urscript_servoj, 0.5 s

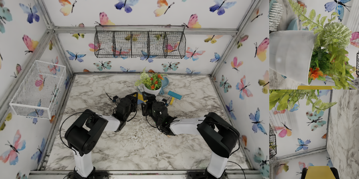R joints 45 109 51 43 19 102, 398 16 157, 88 42 -22, -26 3 -97, 83. L joints -32 106 45 48 -8 -99, 427 62 147, 89 -40 -23, 26 0 97, 29. Camera -101 85 885, 62 -2 -79, -1 -100 2
servoj([0.7797, 1.8968, 0.8985, 0.7507, 0.3255, 1.7746]) # right
rq_move(16) # right
servoj([-0.5526, 1.8578, 0.7807, 0.8368, -0.1446, -1.7230]) # left
rq_move(172) # left

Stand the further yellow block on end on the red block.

servoj([0.7758, 1.9322, 0.9236, 0.7592, 0.3260, 1.7574]) # right
rq_move(101) # right
rq_move(255) # left
